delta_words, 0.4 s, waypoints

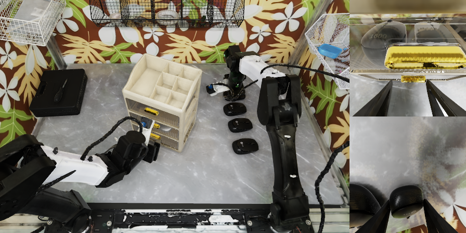R 256 739 675, 11 96 24, -12 -22 97, 60. L -85 701 420, 34 51 79, 91 2 -41, 67. Camera 761, 0 80 60, 100 0 0

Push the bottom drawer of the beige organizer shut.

R left 3 up 5 away 9 tipaway 1 cw 1 tipleft 1 close 41 L right 5 up 7 away 4 tipaway 1 tipright 1 open 1
